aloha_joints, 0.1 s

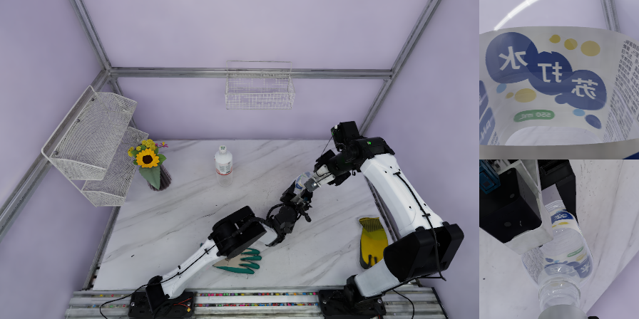R joints 10 91 94 -70 -6 -117, 352 -224 239, 35 17 -92, 71 59 38, 29. L joints -59 153 90 72 -32 22, 395 -196 96, 88 -45 13, -40 -87 -30, 53. Camera -114 67 882, 64 -2 -77, -1 -100 1
[-1.034, 2.663, 1.564, 1.251, -0.560, 0.389, 0.57, 0.174, 1.588, 1.636, -1.220, -0.098, -2.044, 0.31]

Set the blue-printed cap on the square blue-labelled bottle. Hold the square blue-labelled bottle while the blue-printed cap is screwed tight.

[-1.034, 2.663, 1.564, 1.251, -0.560, 0.389, 0.14, 0.181, 1.608, 1.587, -1.167, -0.093, -2.037, 0.00]
